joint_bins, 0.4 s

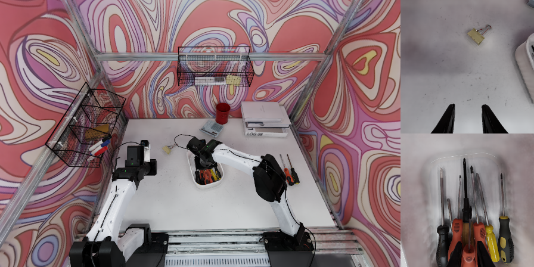R joints 50 127 106 -56 11 40, 339 40 74, 29 3 -96, 13 -99 1, 17. L joints 0 61 46 -37 0 1, 296 296 164, 63 -1 -78, -1 -100 1, 30. Camera -129 68 898, 64 -1 -77, -1 -100 0

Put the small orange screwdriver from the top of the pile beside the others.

128 129 123 134 128 128 51 128 128 128 128 128 128 84
